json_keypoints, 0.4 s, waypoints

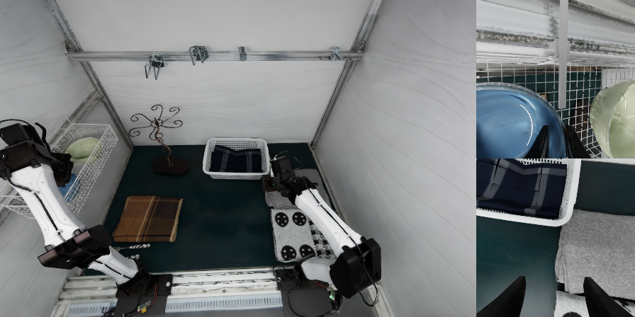R 341 -211 204, 65 6 -76, 10 -100 0, 63. L 276 519 368, 41 37 -83, 90 -2 44, 15. Camera -131 -36 899, 65 -4 -76, -4 -100 1
{"right": {"points": [262.3, -218.6, 294.5, 336.6, -169.7, 203.9, 344.5, -252.4, 203.8]}, "left": {"points": [225.9, 474.8, 467.8, 291.5, 518.4, 375.5, 259.6, 519.0, 360.0]}}

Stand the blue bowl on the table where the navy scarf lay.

{"right": {"points": [262.2, -218.5, 294.4, 336.6, -169.4, 203.8, 344.5, -252.7, 203.9]}, "left": {"points": [229.8, 474.7, 462.1, 286.6, 516.8, 364.6, 268.5, 517.1, 356.2]}}
